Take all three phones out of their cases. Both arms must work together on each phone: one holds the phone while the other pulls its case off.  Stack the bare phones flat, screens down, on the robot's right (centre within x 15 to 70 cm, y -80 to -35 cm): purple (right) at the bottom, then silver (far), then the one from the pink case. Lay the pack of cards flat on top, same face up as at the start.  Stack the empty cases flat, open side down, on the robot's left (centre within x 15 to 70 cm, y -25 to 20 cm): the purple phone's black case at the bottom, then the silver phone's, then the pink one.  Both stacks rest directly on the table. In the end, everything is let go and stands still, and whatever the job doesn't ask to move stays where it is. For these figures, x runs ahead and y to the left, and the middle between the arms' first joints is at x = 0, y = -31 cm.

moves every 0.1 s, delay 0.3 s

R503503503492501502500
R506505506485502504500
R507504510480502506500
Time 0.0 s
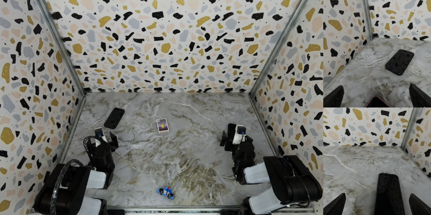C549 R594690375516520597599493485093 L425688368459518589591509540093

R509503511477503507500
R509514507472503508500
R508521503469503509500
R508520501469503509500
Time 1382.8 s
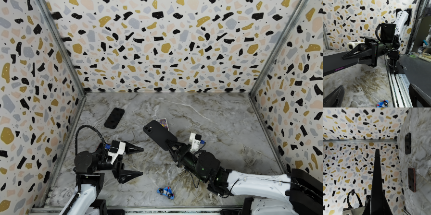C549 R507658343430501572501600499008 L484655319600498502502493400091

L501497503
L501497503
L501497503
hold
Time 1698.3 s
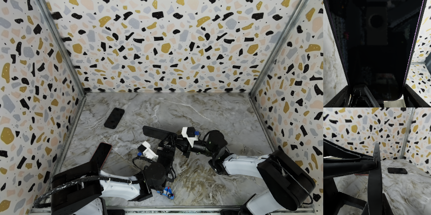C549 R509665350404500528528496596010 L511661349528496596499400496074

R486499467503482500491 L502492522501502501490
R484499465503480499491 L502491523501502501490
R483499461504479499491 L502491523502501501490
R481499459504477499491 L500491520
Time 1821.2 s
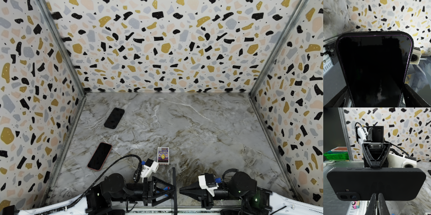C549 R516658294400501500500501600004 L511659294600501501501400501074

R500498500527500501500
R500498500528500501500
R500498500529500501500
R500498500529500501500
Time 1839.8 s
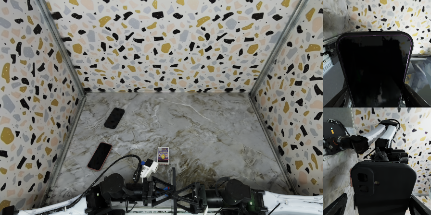C549 R511661287400506498494400501089 L511659294600501501501400501074

R499496502
R499497502
R499498502
hold
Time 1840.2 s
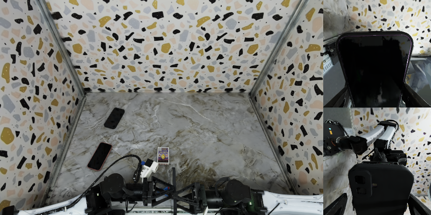C549 R511661287400504498496400501089 L511659294600501501501400501074

hold
hold
hold
hold
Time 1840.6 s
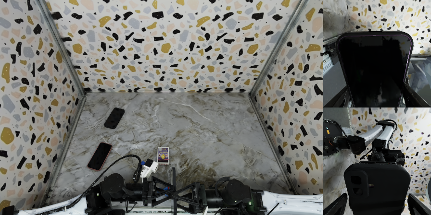C549 R510660287400503498497400501089 L511659294600501501501400501074

R500501500500500500461
R500501500500500500461
R500500500500500500477
R500500500500500500477
R500500500500500500477
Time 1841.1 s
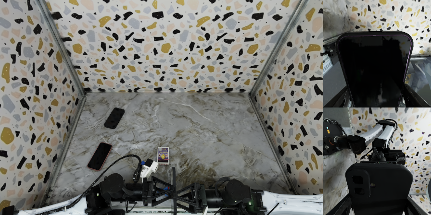C549 R510660287400503499497400501074 L511659294600501501501400501074

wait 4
L500501500500500501514
L500501500500500501509
L500501500500500501506
L501502500
L501502500
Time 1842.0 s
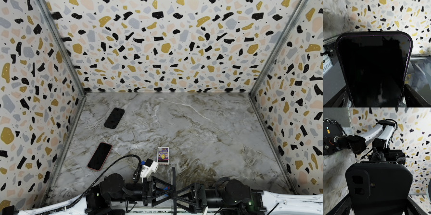C549 R510660287400503499497400501074 L511659294600500501500400501080

L501502501
L501502501
L501502500
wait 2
R501498500
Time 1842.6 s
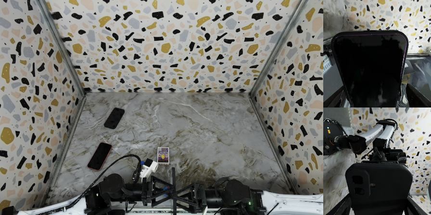C549 R510660287400504499496400501074 L511658294600500501500400501083

R501498500
R501498500
hold
hold
hold
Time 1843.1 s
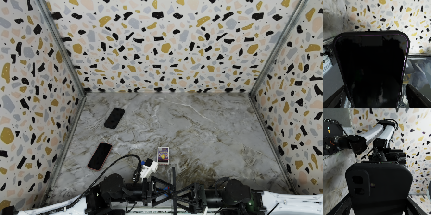C549 R510660287400503499497400501074 L511659294600500501500400500083

R501500499500500498490
R501500499500500496490
R502499500500500494490
R501497501500501493490
R501496501501500495490
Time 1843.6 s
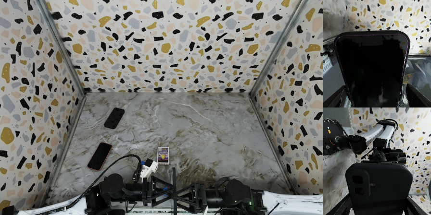C549 R511661287400504499496400501074 L511659294600500501500400501083

R500498500501500497490
hold
hold
R499497500
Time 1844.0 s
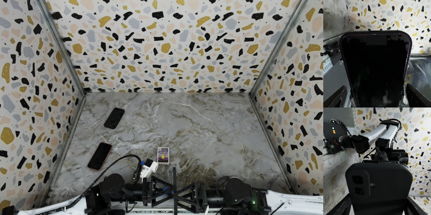C549 R511660287400509499491400501074 L511659294600501501501400501083

R499495500
R499495500
R499496501
hold
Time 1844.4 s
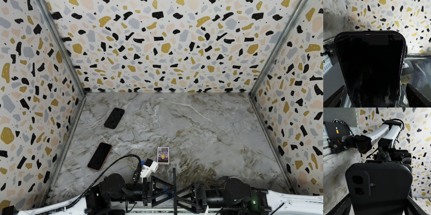C549 R511661287401511499489401501074 L511659294600500501500400501083

hold
hold
L500500500500500500466
L500500500500500500466
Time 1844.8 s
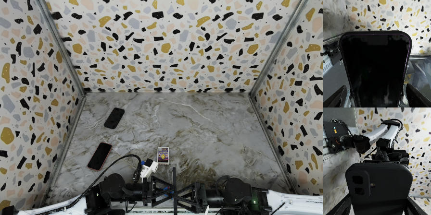C549 R511660287401511499489401500074 L511659294600500501500400501083

L500501500500500500483
R500495500 L499506500
R500495500 L499505500
R500495500 L500505500
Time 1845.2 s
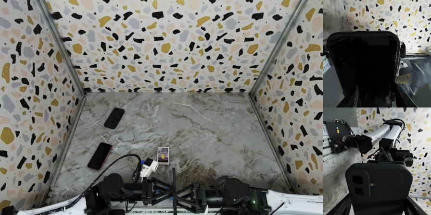C549 R511661287401513499487401501074 L511657294600499501499400500050

R500496500 L500505500
R500496500 L499505500
R500496500 L500505500
R500496500 L500505500
R500496500 L500505500
R500496500 L500505500
R500496500 L500505500
R500496500 L500505500
R500496500 L500505500
R500496500 L500505500
R500496500 L500505500
R500496500 L500505500
R500497500 L500505500
R500496500 L500505500499500502532
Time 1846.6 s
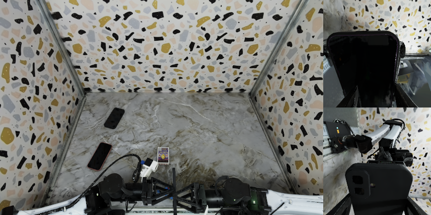C549 R511661287401513499487401501074 L511657294600499501499400500050

R500497500 L500505500499500502532
L500501500500500501517
L500504500
L500503501
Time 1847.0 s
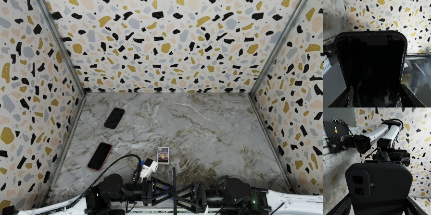C549 R511660287401511499489401500074 L511658294600499501499400500073

L500504501
L500503501
L500503500
L500503500
L500502500
R500503500 L500495500
R500503500 L500495500
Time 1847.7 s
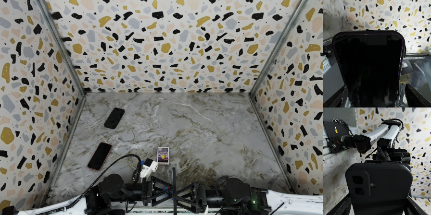C549 R511660287401511499489401500074 L511659294600500501500400500081

R500503500 L500495500
R500503500 L500495500
R500502500 L500496500
R500502500 L500496500
R500502500 L500496500
R500502500 L500496500
R500502500 L500496500
R500502500 L501496500
R500503500 L502496500
R500502500 L502496500
R500502500 L502496500
R500502500 L502496500
R500502500 L502496500
L502496500
L501495500
L500495500
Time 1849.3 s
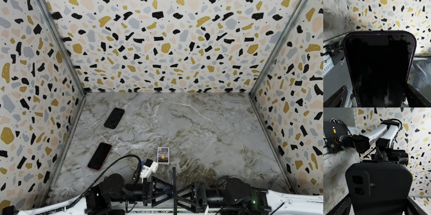C549 R511660287401510499490401500074 L511660294600502501502400501082

L500495500
L500495500
L500495500
L500495500
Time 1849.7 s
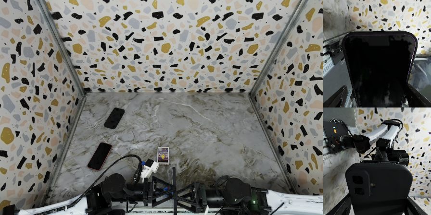C549 R511660287401510499490401500074 L511660294600502501502400501082

L500495500
L500495500
L500495500500500498467
L500496500500500498467
L500498500500500499476
L500498500500500499477
L500498500500500499477
L500498500
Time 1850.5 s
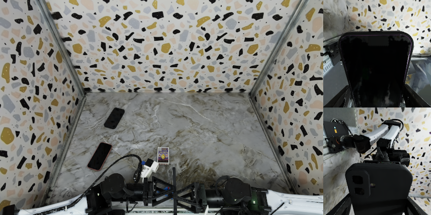C549 R511660287401511499489401500074 L511659294600501501501400500074

L500498500
L500498500
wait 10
R500500500500500500515
R500500500500500500515
R500500500500500500513
R501507500
R501509500499500497500 L499502500
R501510500499500497500 L499502500
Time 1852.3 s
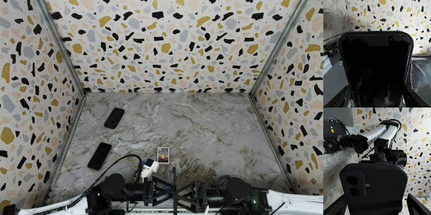C549 R511658287400508499492400500087 L512659294600500501500400501074

R501509500499500497500 L499502500
R501509500499500497500 L499502500
R501509500499500497500 L499503500
R501509500499500497500 L500503500
R501509500499500497500 L500504500
R500509500499500497500 L500504500
R500508500 L500503500
R500507500 L500503500
R500506500 L500502500
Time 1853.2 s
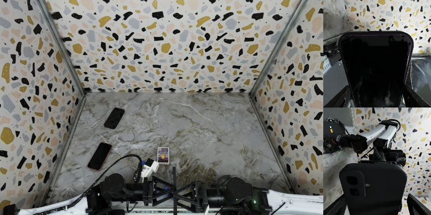C549 R511658287400508499492400500087 L512658294600500501500400501074

R500505500
R500504500
R500503500
R500503500
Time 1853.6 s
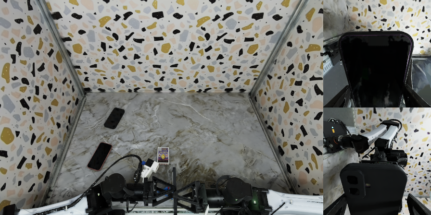C549 R511659287400509499491400500087 L512659294600501501501400501074

R500502500
R500502500
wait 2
R503501500
R506501500
R509501500
R510500499
R509501499
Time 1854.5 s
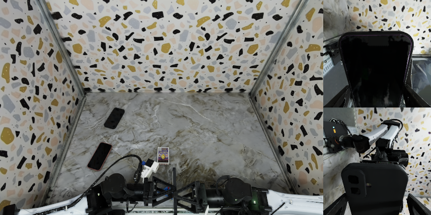C549 R511660287401510499490401500087 L512660294600502501502400501074

R509502498
R506503499
R504503498
R501503499
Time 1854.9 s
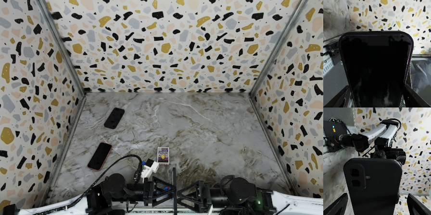C549 R514659288400509500491400500087 L512660294600502501502400501074

R501502499
R500502499
hold
hold
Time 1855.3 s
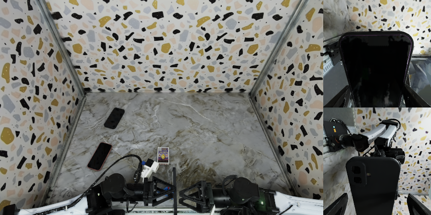C549 R516658288400509500491400500087 L512659294600501501501400501074

hold
R499501503500500501460
R498501507500500503460
R498500506500500503475
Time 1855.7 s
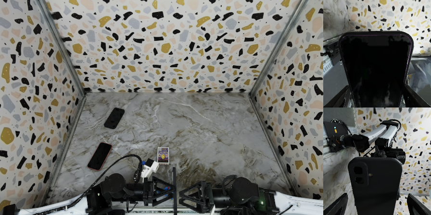C549 R516659287400509499491400500087 L512659294600501501501400501074

R497496505501499505495
R496490504501499507500
R497490505501499508500
R496490505501499508500
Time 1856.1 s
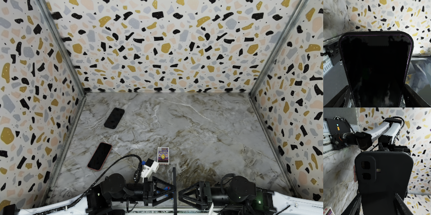C549 R516661290401511500489401501046 L512659294600501501501400501074

R497489505501499508500
R497489505501499508500
R498488502501499507500
R499489500501499506500
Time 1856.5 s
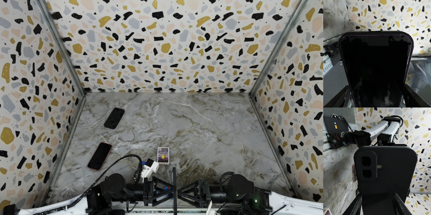C549 R515662292400508500492400501045 L512659294600501501501400501074

R499489498501499505500
R499491499501499504500
R499492499501499504500
R499492500501499503500
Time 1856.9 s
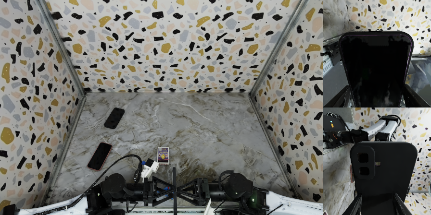C549 R514661293400505500495400501045 L512659294600501501501400501074

R500494500
R500496500
R500497500
R500498500
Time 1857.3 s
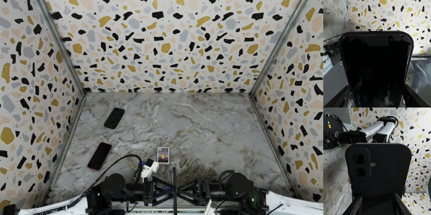C549 R514660293400503499497400501045 L512659294600501501501400501074

hold
hold
hold
R498500500
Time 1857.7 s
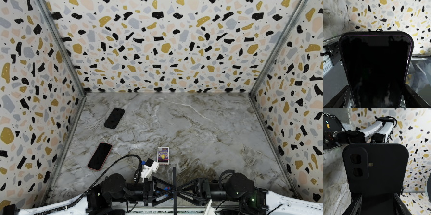C549 R514659293400502499498400500045 L512659294600501501501400501074

R497500500
R496500500
R495500500
R497498500
R498497500
R498497500
R498497500
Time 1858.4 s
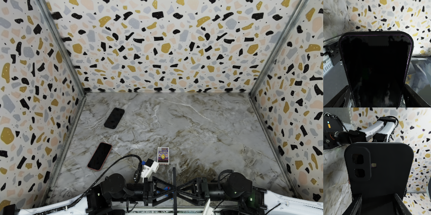C549 R513660293400503499497400501045 L511659294600501501501400501074

R499497500
R499497500
R499498500
R499498500
R499498500
R499498500
R499498499
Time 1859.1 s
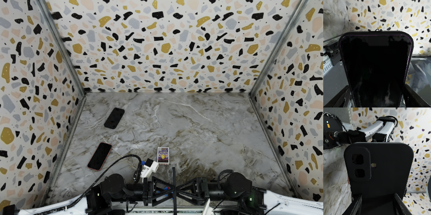C549 R513660293400503499497400501045 L511659294600501501501400500074

R499498500
R499498500
R498498499 L501500500
R498499499 L502501499499501501490
R498499499
R498498499
R498498498
R498498498 L502500499
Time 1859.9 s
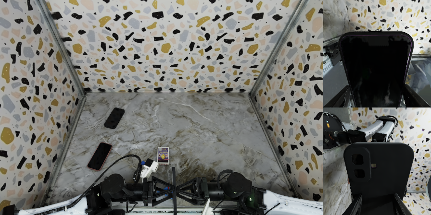C549 R513660293400503499497400501045 L511659294600501502501400500074

R498498498 L502499499
R498498498 L502500499
R498498498 L502500499
R498498498 L502499498
R498497498 L502499498
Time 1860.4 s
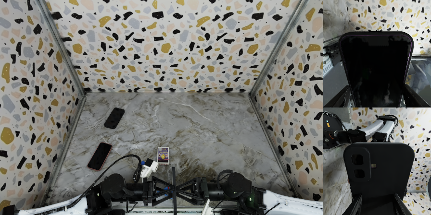C549 R513661293400503500497400501045 L511659295600501502501400501074

R498497498 L502499498
R498497498 L502499498
R498497498 L502499498
R499497498 L502499498
R498498497 L503500498
R497498497500499500500 L503501498
R497498497 L503501498
R497498497 L503501498
R497498497 L503501498
R497498497 L503501498
R497498497 L503501498
R497498497 L503501498
R497498497 L503501498
R497498497 L503501498
R497498497 L503501498
R497498497 L503501498
R497498497 L503501498
R497498497 L503501498
R497498497 L503501498
R496498497 L504502497499502502490
R495499496499498500500 L505502497499502502490
R496499497 L505502497499502502490
R496498497 L505502497
R496498497 L505502497
R496498497 L505502497
